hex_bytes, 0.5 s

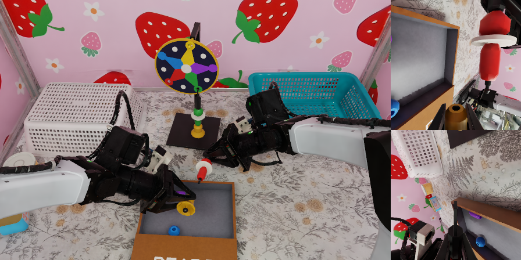R 34 591 474, -79 59 17, 53 80 -29, 14. L -21 595 356, 83 55 4, 55 -83 8, 25. Camera 714, 0 73 69, 100 0 0

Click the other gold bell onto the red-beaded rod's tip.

8057FA7FB800800800FFF7FE7F67FF8108007FFCD5
